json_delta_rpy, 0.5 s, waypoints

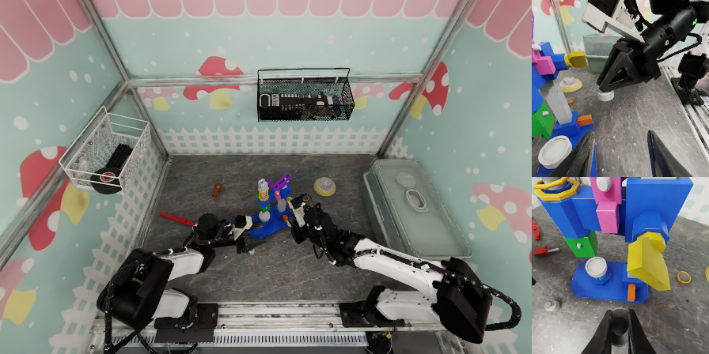R 279 -53 152, 70 45 -56, 55 -83 1, 14. L 226 60 153, 18 -98 -10, -98 -18 0, 51. Camera -115 47 883, 63 -1 -78, -1 -100 0

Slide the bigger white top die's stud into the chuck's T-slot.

{"right": {"position": {"x": -29.8, "y": 43.9, "z": 17.2}, "rotation": {"roll": 0.9, "pitch": -0.8, "yaw": 10.7}, "grip": 0.00}, "left": {"position": {"x": -0.1, "y": 0.0, "z": 0.0}, "grip": 0.54}}
